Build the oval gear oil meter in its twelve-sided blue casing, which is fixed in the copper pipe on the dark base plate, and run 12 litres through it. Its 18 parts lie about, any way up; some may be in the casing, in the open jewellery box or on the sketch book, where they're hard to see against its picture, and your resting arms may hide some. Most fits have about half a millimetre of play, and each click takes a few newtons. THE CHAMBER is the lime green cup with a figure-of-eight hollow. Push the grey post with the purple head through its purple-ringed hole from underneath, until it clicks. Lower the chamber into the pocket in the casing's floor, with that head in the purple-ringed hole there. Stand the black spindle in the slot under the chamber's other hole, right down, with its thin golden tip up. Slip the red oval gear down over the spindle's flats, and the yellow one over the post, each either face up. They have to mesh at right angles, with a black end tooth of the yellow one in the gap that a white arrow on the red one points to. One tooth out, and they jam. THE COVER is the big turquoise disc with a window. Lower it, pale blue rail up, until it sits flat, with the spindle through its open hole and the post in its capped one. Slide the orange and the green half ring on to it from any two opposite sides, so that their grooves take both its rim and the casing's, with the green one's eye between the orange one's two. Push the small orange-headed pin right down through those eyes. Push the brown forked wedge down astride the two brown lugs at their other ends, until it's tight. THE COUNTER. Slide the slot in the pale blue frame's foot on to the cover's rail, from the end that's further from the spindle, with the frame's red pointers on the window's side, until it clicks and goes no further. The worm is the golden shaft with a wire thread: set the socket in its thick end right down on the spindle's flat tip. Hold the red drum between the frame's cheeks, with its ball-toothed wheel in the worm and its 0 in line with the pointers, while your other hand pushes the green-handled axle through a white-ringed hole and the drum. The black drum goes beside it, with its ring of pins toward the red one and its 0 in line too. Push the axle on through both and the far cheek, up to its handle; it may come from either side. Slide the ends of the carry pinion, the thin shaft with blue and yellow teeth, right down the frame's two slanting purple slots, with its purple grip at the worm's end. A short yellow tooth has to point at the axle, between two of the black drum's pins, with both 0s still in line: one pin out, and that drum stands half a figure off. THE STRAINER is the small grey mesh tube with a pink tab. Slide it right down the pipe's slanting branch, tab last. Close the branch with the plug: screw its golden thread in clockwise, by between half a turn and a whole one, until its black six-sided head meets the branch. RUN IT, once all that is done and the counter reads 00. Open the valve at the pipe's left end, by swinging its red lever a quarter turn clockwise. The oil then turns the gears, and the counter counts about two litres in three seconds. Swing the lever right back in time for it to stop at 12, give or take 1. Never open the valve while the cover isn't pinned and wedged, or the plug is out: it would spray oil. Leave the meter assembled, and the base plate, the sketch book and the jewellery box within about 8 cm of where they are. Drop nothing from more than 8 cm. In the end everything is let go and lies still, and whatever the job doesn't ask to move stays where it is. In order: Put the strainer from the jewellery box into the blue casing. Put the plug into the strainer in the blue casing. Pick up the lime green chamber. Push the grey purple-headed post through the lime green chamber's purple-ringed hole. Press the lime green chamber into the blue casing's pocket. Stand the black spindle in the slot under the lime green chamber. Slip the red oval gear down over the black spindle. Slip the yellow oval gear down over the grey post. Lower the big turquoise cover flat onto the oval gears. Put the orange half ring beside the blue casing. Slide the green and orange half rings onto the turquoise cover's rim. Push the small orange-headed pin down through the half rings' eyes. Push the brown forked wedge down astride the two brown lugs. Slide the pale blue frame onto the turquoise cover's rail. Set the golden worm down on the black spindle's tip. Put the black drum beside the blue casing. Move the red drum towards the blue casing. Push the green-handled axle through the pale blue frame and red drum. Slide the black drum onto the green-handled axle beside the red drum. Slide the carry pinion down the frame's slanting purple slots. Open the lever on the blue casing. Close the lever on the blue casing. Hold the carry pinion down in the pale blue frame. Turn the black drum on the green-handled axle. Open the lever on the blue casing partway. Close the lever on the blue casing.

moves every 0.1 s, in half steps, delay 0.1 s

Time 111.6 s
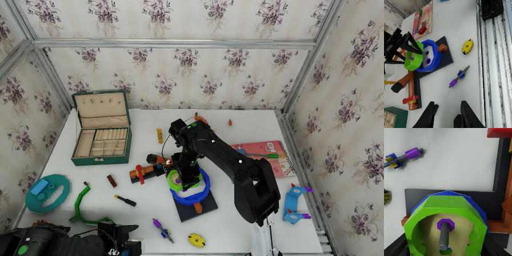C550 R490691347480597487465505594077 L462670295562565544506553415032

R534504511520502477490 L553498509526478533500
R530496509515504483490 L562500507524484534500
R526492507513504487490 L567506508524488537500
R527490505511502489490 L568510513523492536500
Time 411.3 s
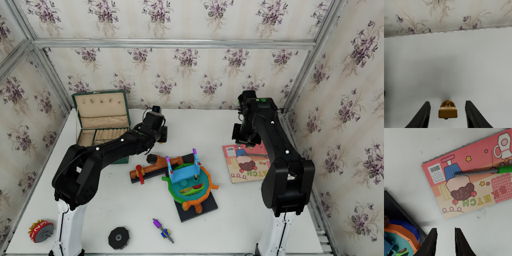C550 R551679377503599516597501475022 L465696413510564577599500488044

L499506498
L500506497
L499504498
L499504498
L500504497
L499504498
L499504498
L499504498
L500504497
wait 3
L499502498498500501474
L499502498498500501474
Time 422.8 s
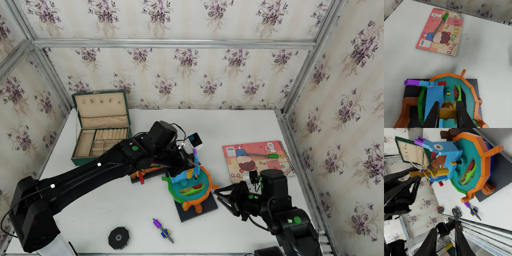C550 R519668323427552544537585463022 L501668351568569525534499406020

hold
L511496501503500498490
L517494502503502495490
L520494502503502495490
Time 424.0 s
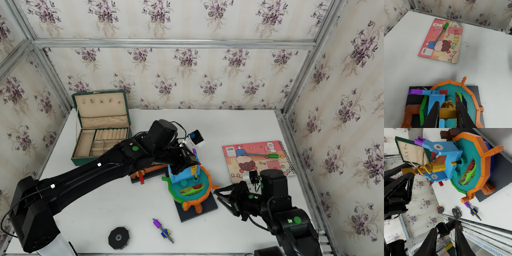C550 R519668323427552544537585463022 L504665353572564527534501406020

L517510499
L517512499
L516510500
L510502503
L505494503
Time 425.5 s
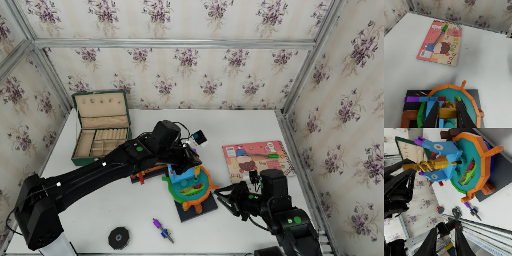C550 R519668323427552544537585463022 L507666353573563526533501406020

L496516495
L496512495
L493514495
L493514495
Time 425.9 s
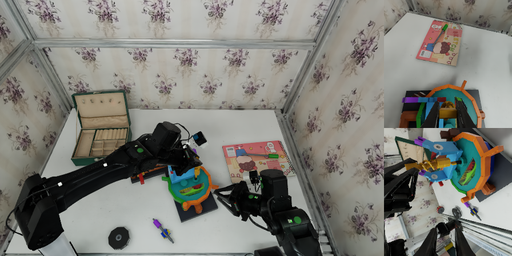C550 R519668323427552544537585463022 L507667353574562526533501406020

L493510495
L495504497
L498498497
L498496497
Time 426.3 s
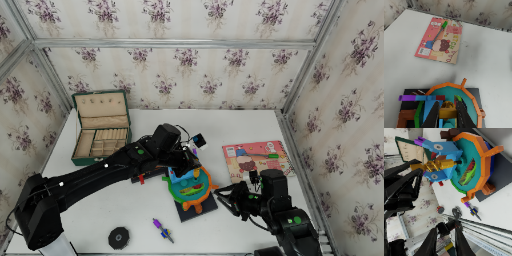C550 R519668323427552544537585463022 L507669353573563526533500406020

L499494498
L499494498
L497492500
L497492500
L499494498
hold
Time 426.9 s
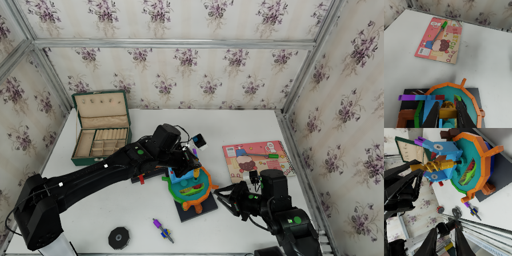C550 R519668323427552544537585463022 L507669352573563526533500406020

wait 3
L498504501
L497504502
L497506502
L497508502
L497510502
L498510504
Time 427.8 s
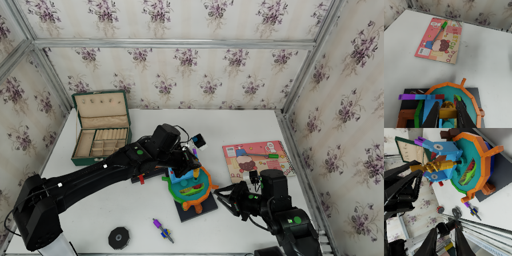C550 R519668323427552544537585463022 L506669352573563526533500406020

L501508504
L501508504
L500514503
L499518506
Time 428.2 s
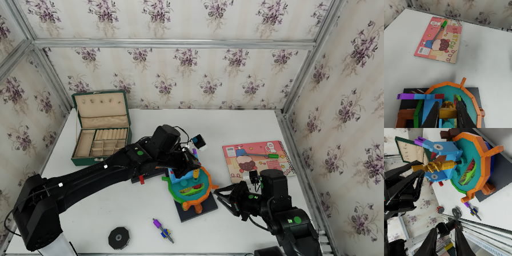C550 R519668323427552544537585463022 L506670352573563526533500406020

L501520504
L501516504
L501514504
L501514504
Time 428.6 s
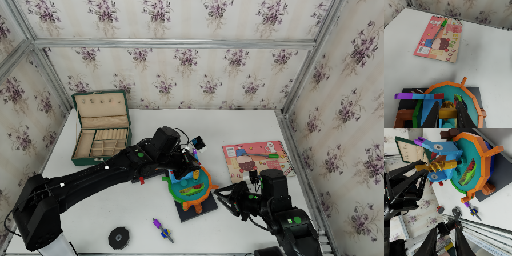C550 R519668323427552544537585463022 L506672352573563526533500406020

L501514504
L501514504
L501514504
L501514504
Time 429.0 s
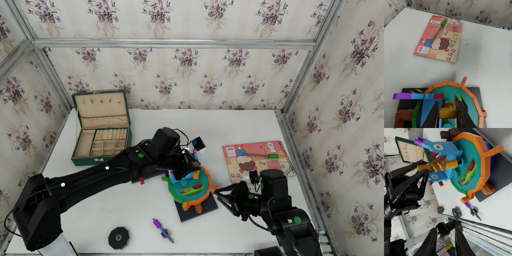C550 R519668323427552544537585463022 L506672352573563526533500406020

L501516504
L501520504
L501524504
L501526504
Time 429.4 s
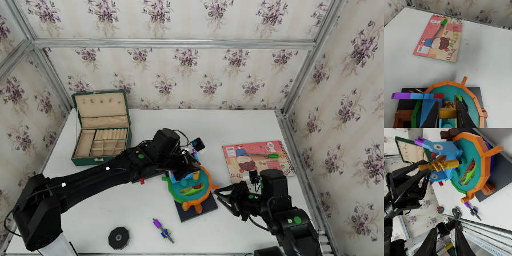C550 R519668323427552544537585463022 L506673352574562526533501406020

L501526504
L501526504
L501522504
L501520504
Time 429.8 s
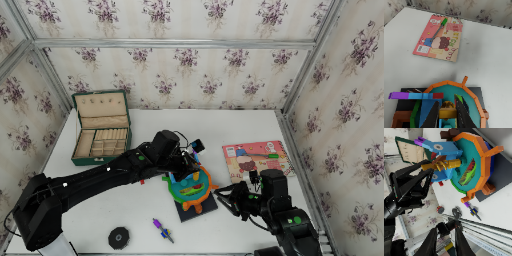C550 R519668323427552544537585463022 L506675352574562526533501406020

L501518504
L501518504
L501516504
L501516504
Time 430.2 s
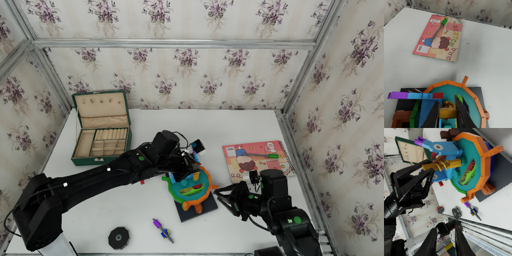C550 R519668323427552544537585463022 L506675352574562527533501406020

L501516504
L501512502
L500506500
L500506500
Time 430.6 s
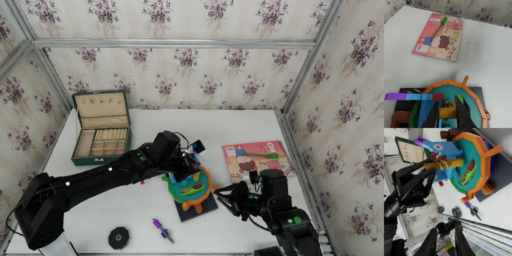C550 R519668323427552544537585463022 L506676352574562526533501406020

L500506500
L500504500
L500504500
L500504500
L500504500
L500504500
L500504500
L500504500
L500504500
L500504500
L502504499
L502504499
L500500500
L500498503
L500498503500500500514
L501498502500500500513
L500498500500500500511
L500486500
L499476498
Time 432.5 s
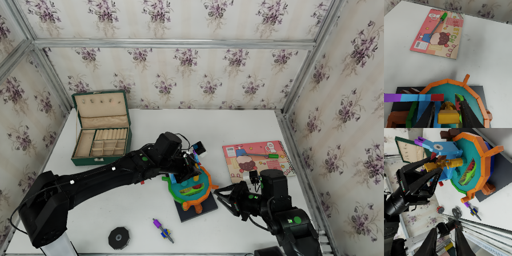C550 R519668323427552544537585463022 L507679353572564525533500406032

L499476498
L485466494
L473456491
L460448485
L452448484
L451470457498504514500
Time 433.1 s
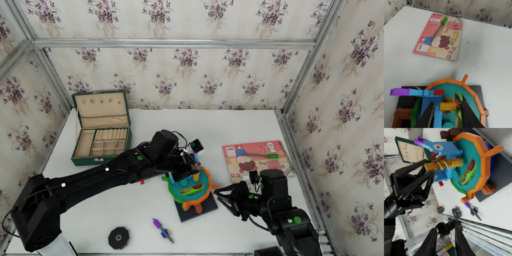C550 R519668323427552544537585463022 L504673352574562527533501406032

L456492431495510529500
L467506439495508529500
L464500434497510532500
L455488433500508536500
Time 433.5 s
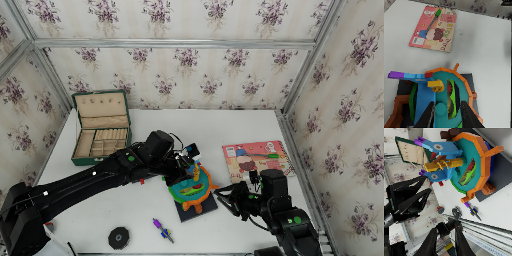C550 R519668323427552544537585463022 L499672344569569522529501404032

L452480439503508533500
L445474434504510535540
L437478433504510538540
L437486435501510537538
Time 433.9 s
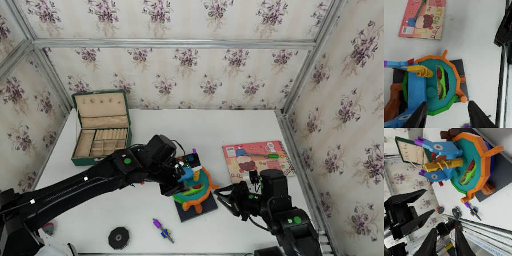C550 R519668323427552544537585463022 L495669334559579518522505403061

L430486433502510539518
L423488431504512540509
L425486437504512538500
L419486436504514540500
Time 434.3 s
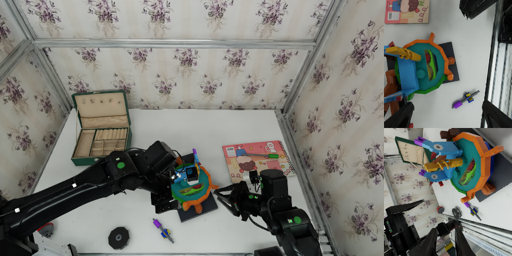C550 R519668323427552544537585463022 L488667323546588514514508401089

L415488437505514542500
L420492443504512538500
L414496443505514539500
L408498445506516541500
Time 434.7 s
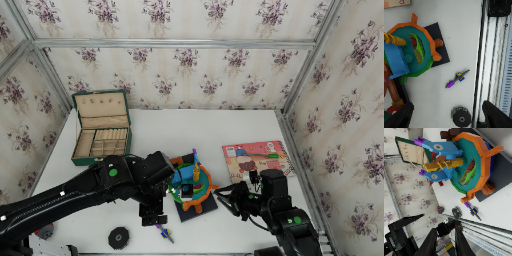C550 R519668323427552544537585463022 L479666313532594511503510401089

L419496455506514536500
L415502457507518538500
L408508458508520542500
L423508466507516535500
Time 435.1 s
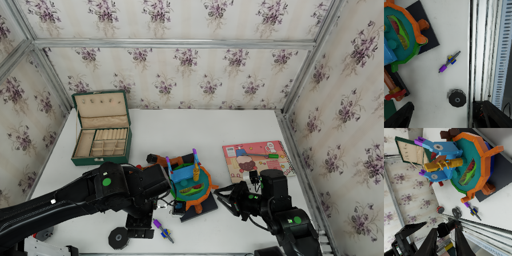C550 R519668323427552544537585463022 L471666306518598510492512401089

L414522468506518541500
L405536470507520545500
L417532479505516539500
L418540483506520541500
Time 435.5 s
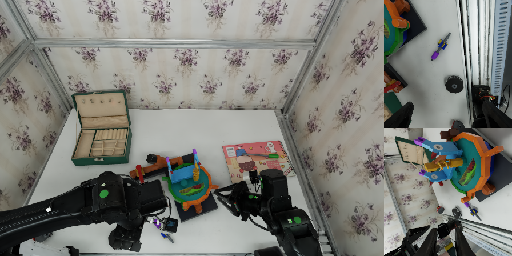C550 R519668323427552544537585463022 L462669299504599511480511403089

L420548489506522541500
L427544494508518537500
L432550497507520535500
L438556505509522534500
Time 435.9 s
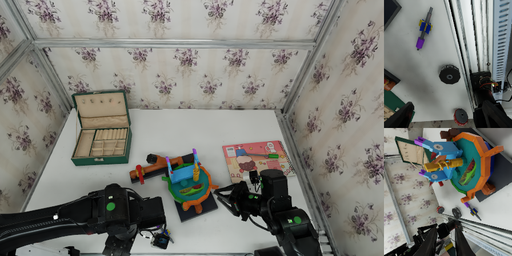C550 R519668323427552544537585463022 L454677297490599512469508405089

L439558507509522534500
L449564512507522532500
L461560518508520527500
L465560520507518525500
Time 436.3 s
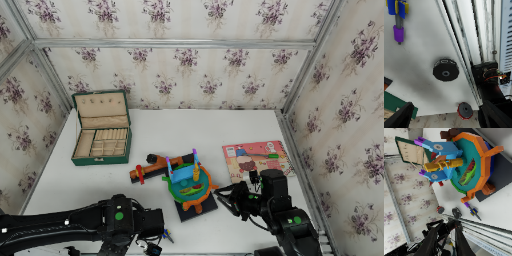C550 R519668323427552544537585463022 L447687297478596515459505409089

L469554519506516523500
L477540516506514521500
L478532514506512518500
L478526514505510516500
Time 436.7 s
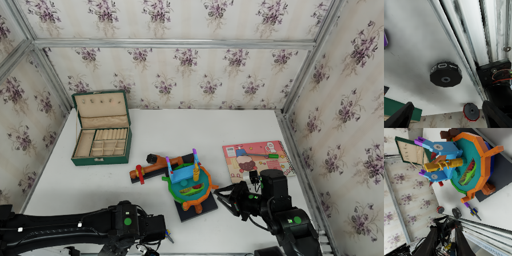C550 R519668323427552544537585463022 L445695298472594518452503412089

L474526513505508516500
L473522511504508518500
L473522511504506518500
L473520511504506518500
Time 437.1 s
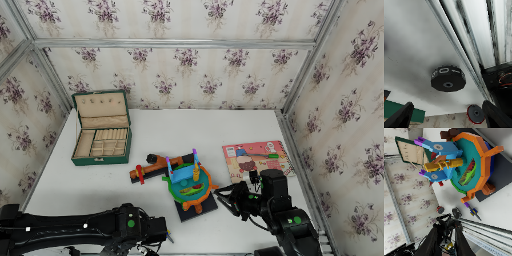C550 R519668323427552544537585463022 L444698299471594520449503414089

L472520509504504518500
L472516509504504518500
L472510509502502516500
L473506508504502515500
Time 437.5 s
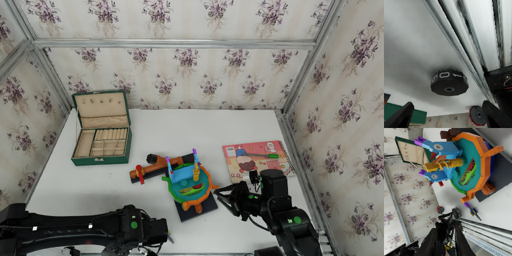C550 R519668323427552544537585463022 L444701300470593521447502415089

L472502507504502515500
L471502505502502516500
L470502503502500516500
L470502503502500516500
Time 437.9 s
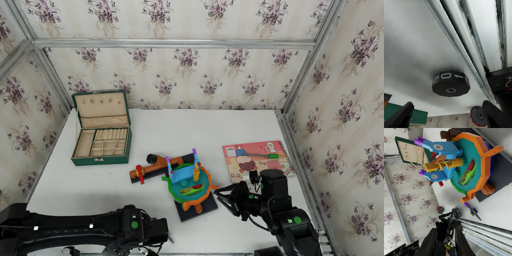C550 R519668323427552544537585463022 L444701300470593522447502415089

L471500502501500514500
L476498501501500512500
L483496501501500507500
L490498500
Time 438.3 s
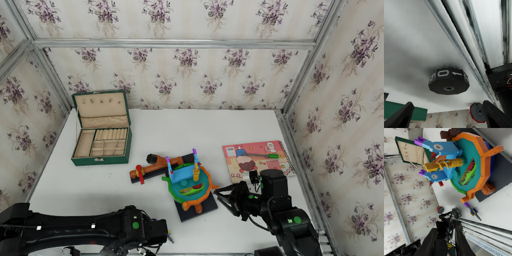C550 R519668323427552544537585463022 L442702301466591523446501416089

L494498499
hold
hold
hold
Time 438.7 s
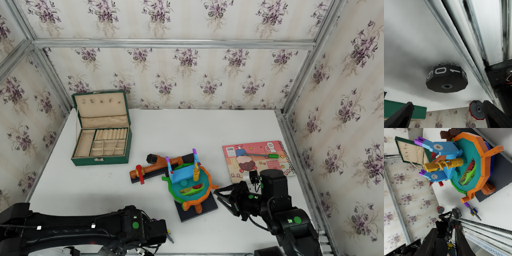C550 R519668323427552544537585463022 L441701301464590523447500416089

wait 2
L494518505
L489532509
L490540513
L504536515502502493500
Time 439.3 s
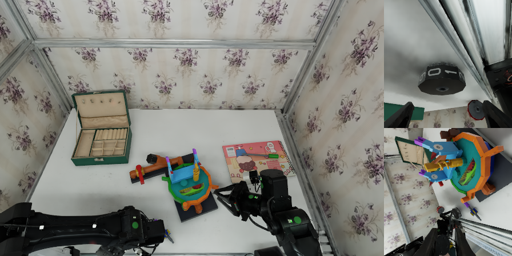C550 R519668323427552544537585463022 L437704301461589521447497415089

L512530516503504490500
L513526513504504492500
L513524513502502493500
L511520511502502493500
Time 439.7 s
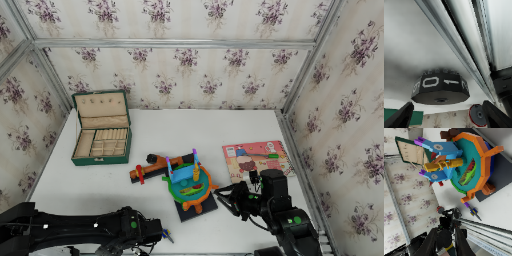C550 R519668323427552544537585463022 L435708302461590521447497415089

L511520511502502493500
L510522510502502493500
L510522510502502493500
L512516509503502495500
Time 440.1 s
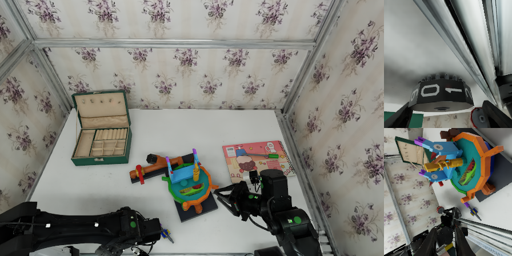C550 R519668323427552544537585463022 L435711303462590521447497416089

L513510507
L515508506
L512506506
L511506504
